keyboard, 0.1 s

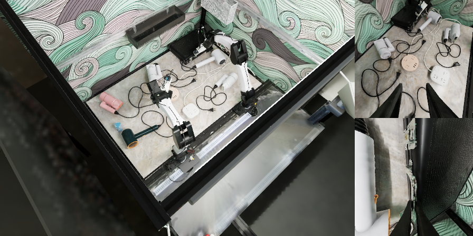R 205 1324 1264, -25 92 30, -59 -39 70, 9. L -47 1170 775, 28 68 68, 93 0 -37, 44. Camera 1401, 1 89 45, 100 -1 0

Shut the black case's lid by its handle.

R> f2 x9
